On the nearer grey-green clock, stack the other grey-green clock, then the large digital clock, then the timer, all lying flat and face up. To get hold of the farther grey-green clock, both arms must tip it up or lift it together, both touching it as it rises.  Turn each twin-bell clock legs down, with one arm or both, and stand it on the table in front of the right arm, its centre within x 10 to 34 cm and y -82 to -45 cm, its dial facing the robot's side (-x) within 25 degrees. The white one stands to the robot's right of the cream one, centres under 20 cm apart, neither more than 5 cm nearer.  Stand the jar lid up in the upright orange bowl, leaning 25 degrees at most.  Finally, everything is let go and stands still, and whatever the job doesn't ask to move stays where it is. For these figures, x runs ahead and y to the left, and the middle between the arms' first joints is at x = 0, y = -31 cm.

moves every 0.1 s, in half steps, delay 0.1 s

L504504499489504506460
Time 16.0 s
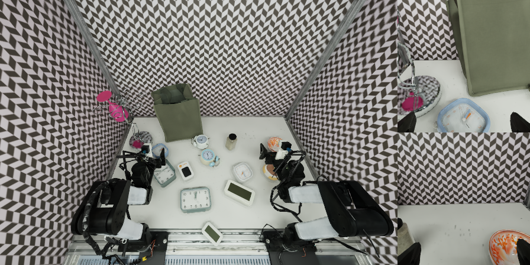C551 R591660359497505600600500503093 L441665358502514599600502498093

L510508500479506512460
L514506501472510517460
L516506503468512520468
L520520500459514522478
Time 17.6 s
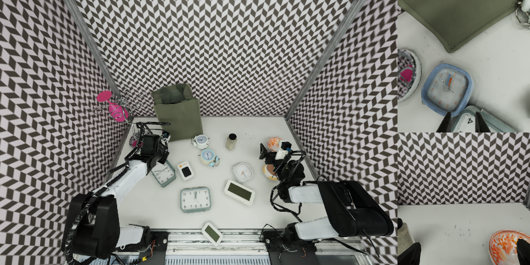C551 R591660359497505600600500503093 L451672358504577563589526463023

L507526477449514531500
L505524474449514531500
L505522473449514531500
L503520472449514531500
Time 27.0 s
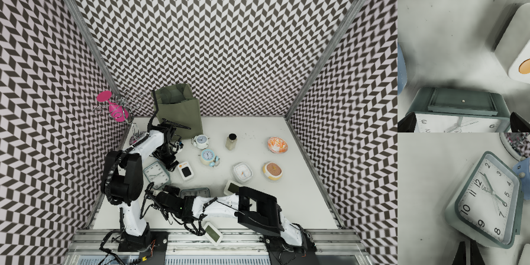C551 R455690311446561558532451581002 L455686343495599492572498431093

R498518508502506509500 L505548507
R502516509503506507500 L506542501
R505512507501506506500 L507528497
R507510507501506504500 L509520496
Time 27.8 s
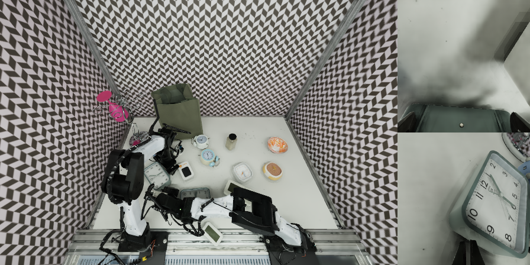C551 R453692312444558558534452581002 L455693341495600492571498430093

R511510508500506502500 L493498486502528502500
R510512510500506500500 L489494492502524500500
R503510517 L492492498502514500492
R495508526 L491494502502508500492
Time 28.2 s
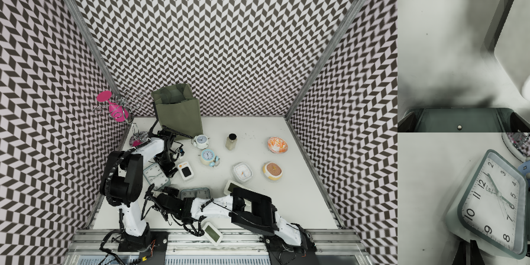C551 R453693312444558559534452581002 L454694339494600492563498422091

R487504534500506502500 L497494504502504500480
R482496537 L502492500502504500484
R490488533 L506488501502500500486
R497482528 L508484500502494500486
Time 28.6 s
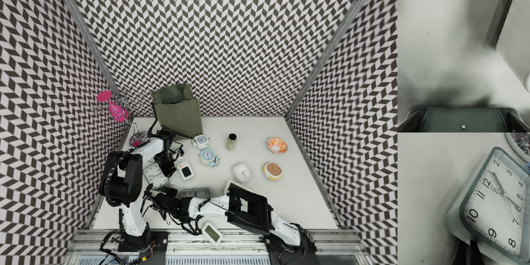C551 R451695313444559559534452581002 L453694340493600493560499420084

R499462524 L509468496500492500486
R501444525 L509448496500492500490
R501422525501504504500 L507428495498492500490
R500402522503504507500 L508412491498492500490
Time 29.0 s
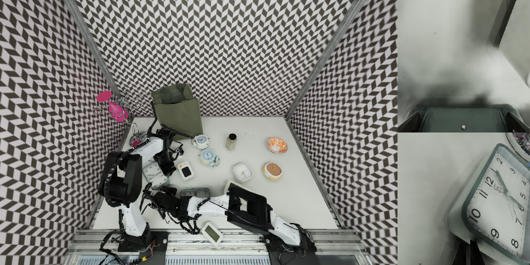C551 R451694314446560558533452581002 L453691341493600494561500420084

R500390520503504507500 L507414487498494500490
R499382516502502509500 L507422485
R499392516504502509500 L505440483496496499490
R499406516504502511500 L505454483494496499490
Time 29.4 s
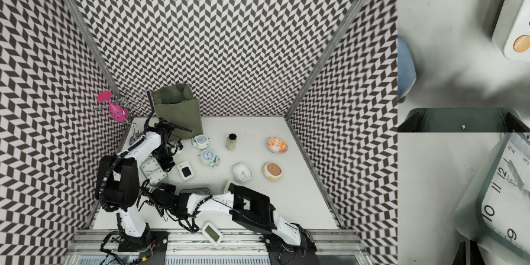C551 R451688314447561558533452581002 L453681342493600496562501421084

R499422514504502511500 L507470483494496499490
R499430514504502511500 L507476483494496499490
R499434516504502511500 L507480483494496499490
R499434516504502511500 L507480483494496499490
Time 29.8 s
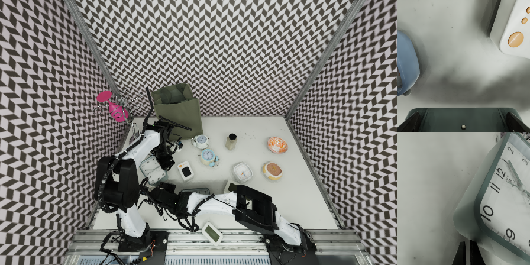C551 R451685314447561558533452581002 L453679342493600496562501421084

R499434516504502511500 L507480483494496499490
R499434516504502511500 L507480485494496499490
R497438516504504511500 L507484485
R495450515502504511500 L507490487
R495466515502504509500 L507496487
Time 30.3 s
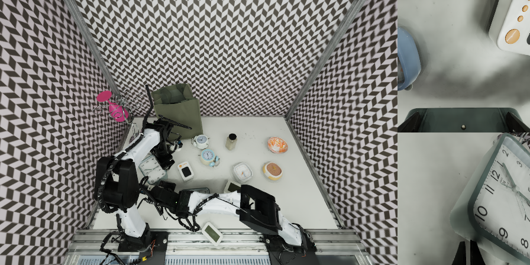C551 R451681314446561558533452581002 L453676341492600495563501422084

R495478515502504509500 L509500487
R495482513502504509500 L509504487
R495482513502504509500 L507504487
R495482513502504509500 L507504487
R495482513502504509500 L506504489
R495482513502504509500 L506504489
R494482511503504507500 L506504489
R494482511503502507500 L506504489
R494482511502502509500 L506504489
R496484511503504507500 L506504489
R496484511503504507500 L506504489
R496484511503504507500 L506504489
R494482511503504507500 L506504489
R509484494503504507500 L506504489
R523486476503504507500 L506504489
R553482470498508508500 L506504489
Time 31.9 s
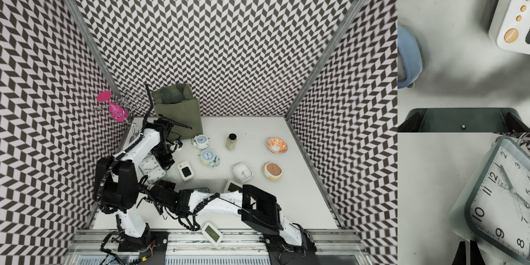C551 R452679314446561558533452581002 L453676341492600496563502422084

R574486466495510507500 L504504491
R572500465492510500500 L498504500
R580522467487510493500 L506502501506494503490
R592552465480510486500 L518502503511484506490
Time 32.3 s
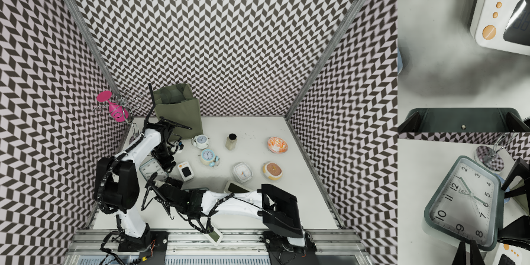C551 R459666314442553562544456578002 L456676336496599488565493425084

R603580461476508477500 L526500503513476507490
R610584460472508474500 L532494504515470507490
R610580460470508474500 L532492504515466505490
R612580459471508472500 L530492504515466505490
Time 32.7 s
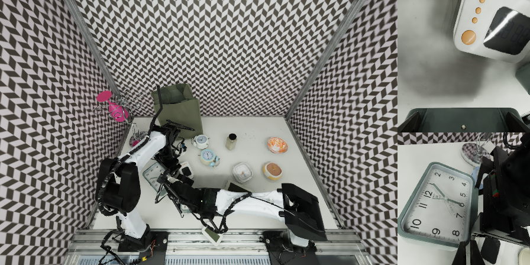C551 R471662315445553564553463576002 L462676332496599486573493432084

R615582455469506471500 L533494500515464505490
R617586454467506469500 L533494500515464505490
R616592451465504469500 L532494502515464505490
R616592451463504468500 L534494503513462505490
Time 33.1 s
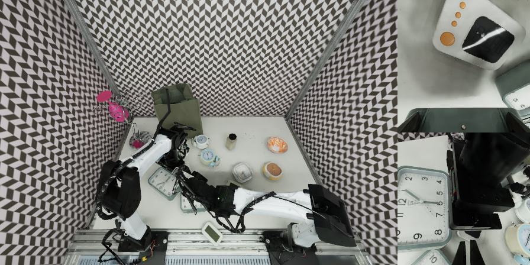C551 R486659316448555565561470573002 L469676327497599485584494445084

R618592452461504468500 L536496503513462505490
R616592449462502466500 L536496501513462505490
R616592449462502466540 L536496501516464503490
R618594448462502466540 L537496499516462503490
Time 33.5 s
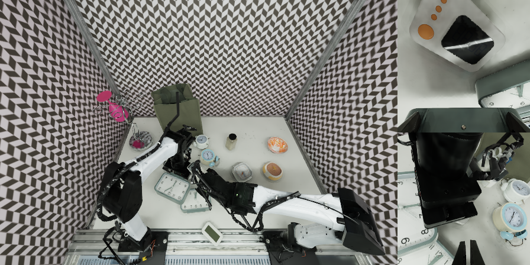C551 R500656317452559564567478571011 L476676323498599484592496461084

R590600446464498464540 L524496511516472503490
R588600446464498464540 L526496513516474501490
R592598445462498466540 L530496514516472501490
R611596444460500466522 L537496507516468501490
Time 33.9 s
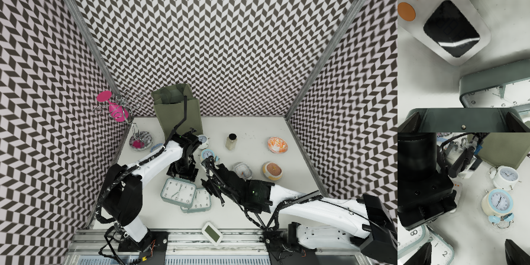C551 R511655317455563563571483568078 L481675319498599484597498476084

R616588447459502468507 L544496505515466499490
R615586445457502469500 L544498507515466499490
R613592443453502468500 L541502508516466499490
R587602440456496465500 L529502518516476499490
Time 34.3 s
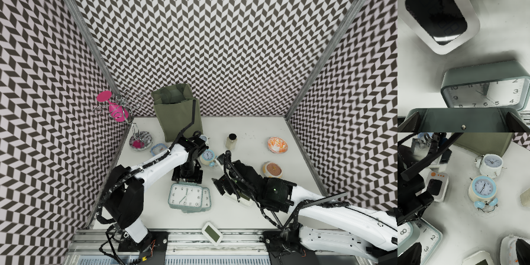C551 R525652318458566562577489563092 L487675314498599483600500491084

R581602439456496467500 L531504520517478497490
R586600437454496466500 L526510525517482495490
R602594438451498470500 L526516525519484496490
R606586439452498472500 L526520525517488495490
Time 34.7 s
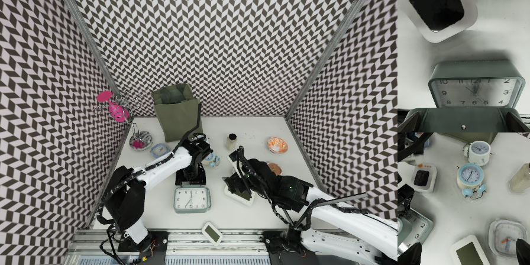C551 R537652319462570560581493559092 L490676311499599483600502503084

R574590435455492471500 L522514531519492496490
R561596430453488470500 L519512538520496494490
R552600431451486470500 L515512540519500496490
R555592435452488472500 L513514539517502495490
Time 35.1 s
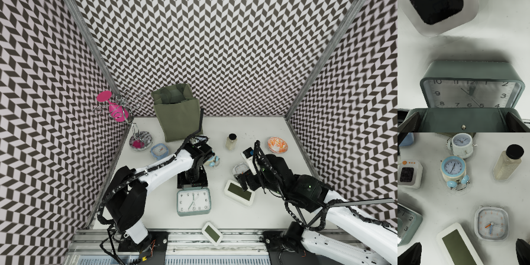C551 R548651319466573559585497553092 L491678310499599483600502509084

R549584436456488475500 L513512537517502495490
R537580434458486477500 L513514537517504495490
R531578437459484480500 L511514537517504495490
R525576438459484480500 L513512537517504495490
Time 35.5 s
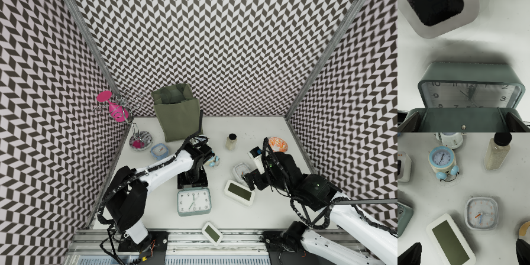C551 R555652319469576557587497550092 L492679310500599484599502510084

R522574439459484480500 L513510537517504495490
R512574439461484482500 L513508537517504495490
R508572440463484482500 L511514537515504497490
R501568441464484485500 L511520535515506497490
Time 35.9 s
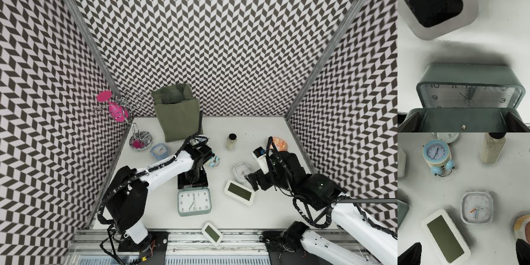C551 R559652318471578555587497549092 L492680310500599484599501510084

R501568443464484485500 L510520533515506497490
R501570443465484483500 L506518530513506498490
R501570443465484483500 L506512530513504498490
R504566448467488483500 L506510532513504498490
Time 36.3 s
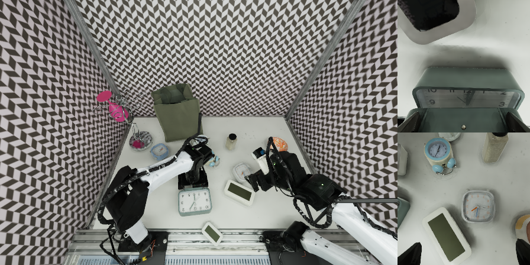C551 R558653317470579553586498551092 L492681311501599485599500510084

R507556454472490486500 L506510530512504500490
R509540465480494490500 L506510530512506500490
R509522477487498493500 L505508525510504500490
R506510489493500495500 L502506521508504502490
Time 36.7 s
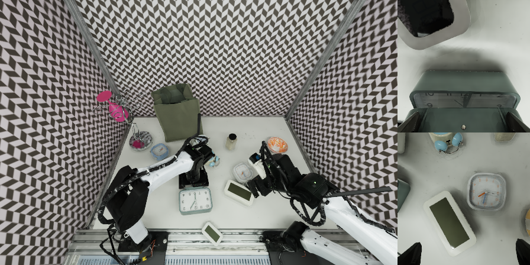C551 R559660312472586542583500555092 L493681312502599488600499510084

R503506494 L502504513506504501490
L501502506
R502498502
R501496504
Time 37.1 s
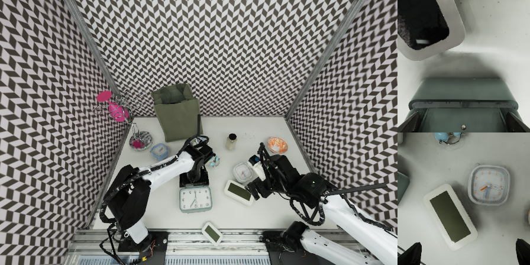C551 R559661310473588539583500556092 L494682314502600491600499508084

R501496504
R501496504
R501498504
R501496504
R501496504
R499496504
R499496504
R501516494502486500500 L500498498498500500514
R503534486500472500500 L500498498498500500510
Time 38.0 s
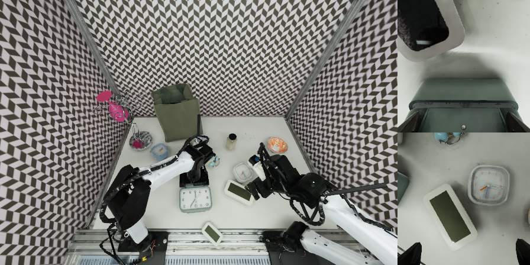C551 R559661310473588540583500556092 L493682314501600491600499508085

R503552476498458500500 L500498498498500500508
R500556471498450500500
R491554472500444502500 L499474516
R487552471501440504500 L495450534500500500500
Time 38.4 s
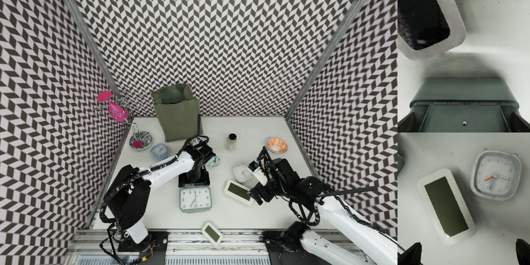C551 R562669307471590533575499567092 L493682314501600491600500507093

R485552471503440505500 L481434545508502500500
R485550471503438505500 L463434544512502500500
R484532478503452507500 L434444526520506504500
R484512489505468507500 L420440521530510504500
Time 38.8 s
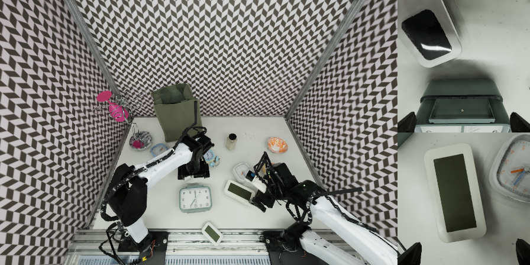C551 R563678303466591523557500582092 L492674321503600493600498507093

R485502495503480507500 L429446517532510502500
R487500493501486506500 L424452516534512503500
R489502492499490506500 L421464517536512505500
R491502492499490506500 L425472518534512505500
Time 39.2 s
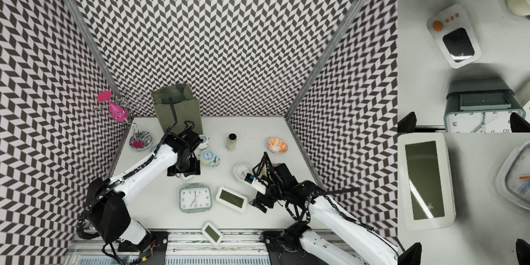C551 R562679303463590522549499587092 L480665322503600507600497502093

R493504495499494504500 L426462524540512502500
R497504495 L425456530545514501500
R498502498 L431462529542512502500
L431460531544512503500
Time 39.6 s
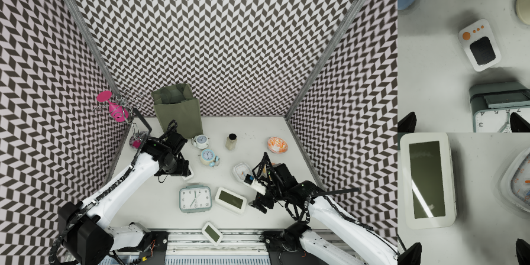C551 R561679302460589521547500588092 L470660323504598521600496498093

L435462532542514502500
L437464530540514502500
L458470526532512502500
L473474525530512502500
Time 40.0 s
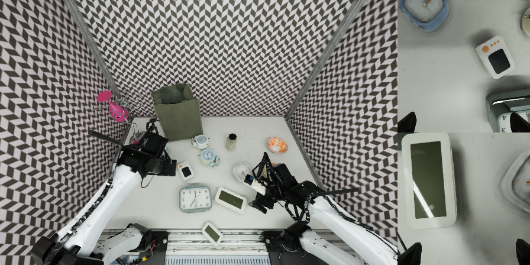C551 R561679302460589521547500588092 L458654325505593537600498493093

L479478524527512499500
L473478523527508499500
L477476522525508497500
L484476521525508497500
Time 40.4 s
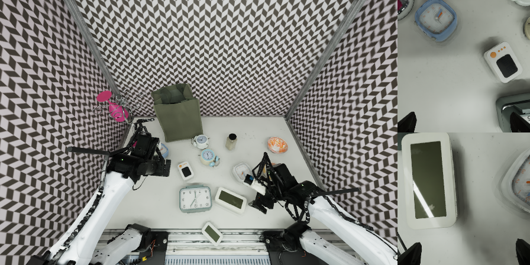C551 R561679302460589521547500588092 L454653326505590543599500490093

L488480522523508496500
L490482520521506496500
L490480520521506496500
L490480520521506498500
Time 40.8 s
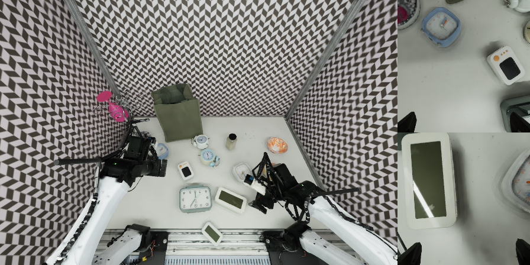C551 R561679302460589521547500588092 L451651326506588547599500487093

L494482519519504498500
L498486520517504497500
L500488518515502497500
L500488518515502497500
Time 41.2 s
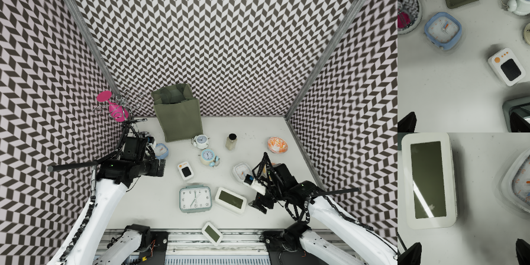C551 R561679302460589521547500588092 L450650327507587549599500486093

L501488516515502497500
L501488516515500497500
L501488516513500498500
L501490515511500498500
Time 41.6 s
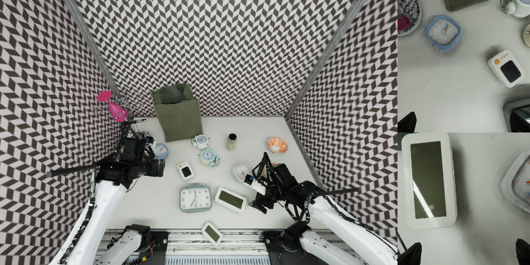C551 R561679302460589521547500588092 L449650327508585551599500485093

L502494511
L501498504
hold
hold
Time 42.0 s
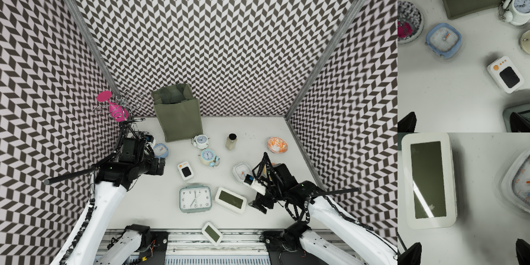C551 R561679302460589521547500588092 L450649329509583555599500485093

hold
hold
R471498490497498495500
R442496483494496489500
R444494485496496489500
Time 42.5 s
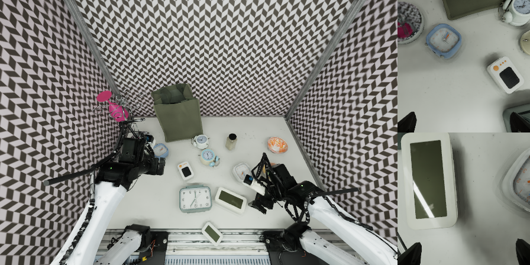C551 R559680301461590519545501589092 L450649329509583555599500485093

R439486498498502489500
R436486504500508490500
R428490502500504490500
R436500506502506492500
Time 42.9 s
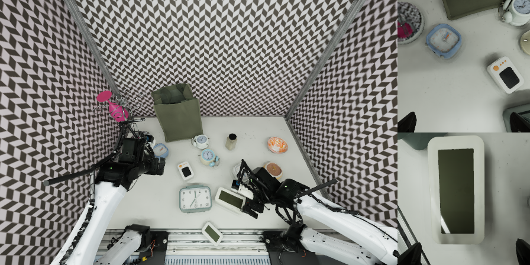C551 R549680297468594512540501592092 L450649329509583555599500485093

R457516514503508496500
R466526518504508501500
R468538520506506503500
R470552519
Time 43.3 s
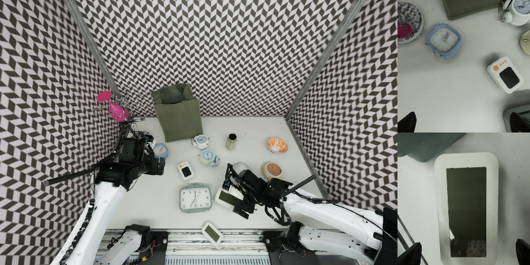C551 R542684297472595512542501591092 L450649329509583555599500485093

R471564515
R468566518
R470544517505500505500
R475526515505500507500
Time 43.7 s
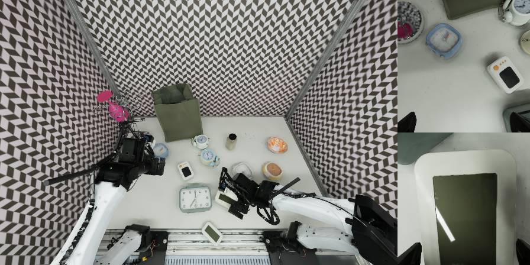C551 R540694298474596511542501591092 L450649329509583555599500485093

R479506512505500507500
R484504507
R494504501502500500495
R498502500500500500495
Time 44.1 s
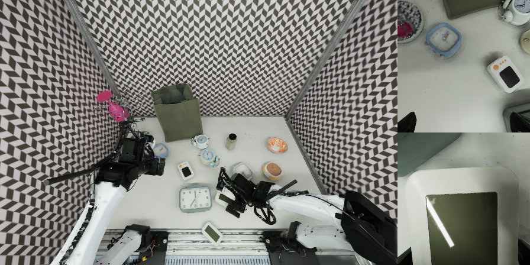C551 R537696300471595514543500590091 L450649329509583555599500485093

R498502498500500498492
R498502498500498498494
R498502498500498498473
R498500498500498500475
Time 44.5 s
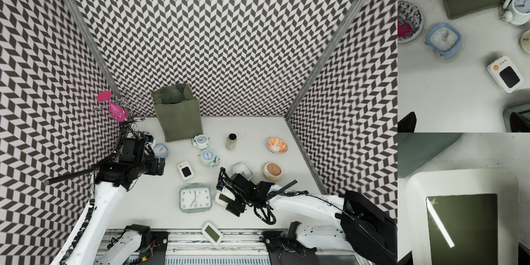C551 R537696300471595514543500590077 L450649329509583555599500485093

R500500498500498500487
R500500498500498498489
R500480498500498498489
R498462498500498498489
R498436498
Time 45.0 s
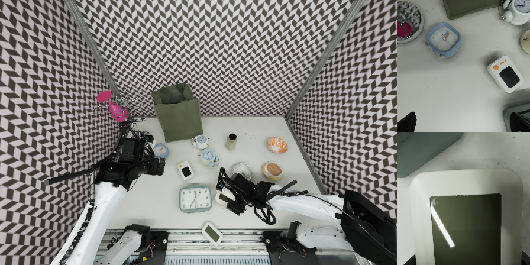C551 R538695300471595513543500590069 L450649329509583555599500485093

R495412503
R493396507
R497394504
R505396497
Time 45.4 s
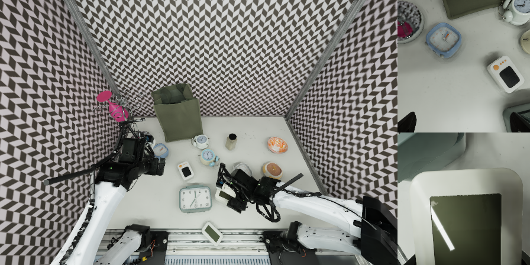C551 R536684301471595514542499591069 L450649329509583555599500485093

R509398494
R510428492
R510458492
R512484492
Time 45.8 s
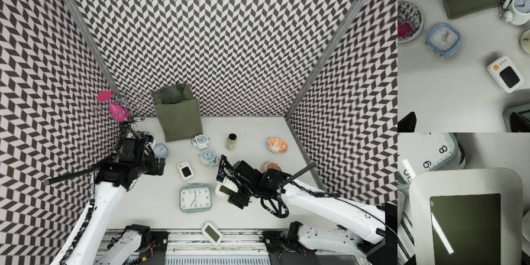C551 R536671301471595514542499591069 L450649329509583555599500485093

R507488495
R500486500
R497484504
R495484505503502507490
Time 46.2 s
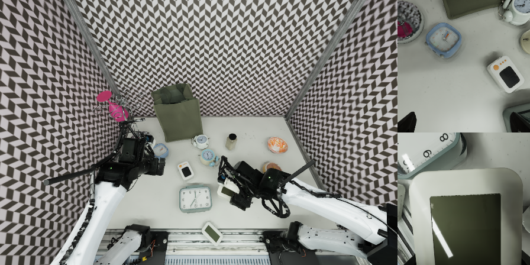C551 R538671300474596512542500591069 L450649329509583555599500485093

R493486505503502505490
R495492503
R497498504
hold
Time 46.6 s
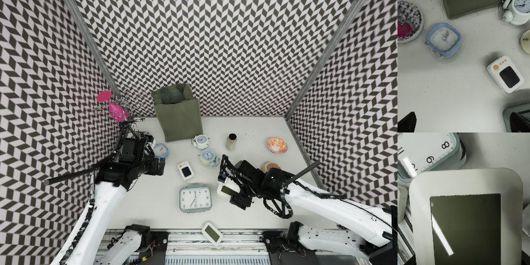C551 R537669300471595514542499591069 L450649329509583555599500485093

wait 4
R469498500500488500490
R441496501500476500490
R429494500500472500490
R419494498500466502490
